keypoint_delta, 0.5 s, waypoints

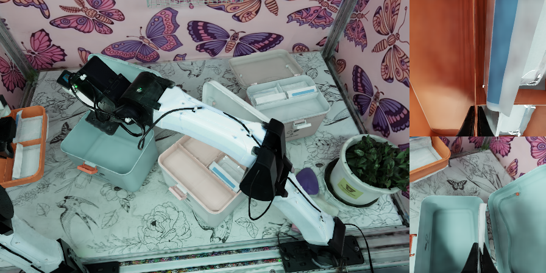R -245 538 438, -53 67 52, 47 -28 84, 1. L -462 586 342, 0 100 -1, 97 0 24, 2. Camera 782, 0 83 56, 100 0 0

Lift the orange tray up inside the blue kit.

R477568515515515491509518484 L501500500495500499504500501
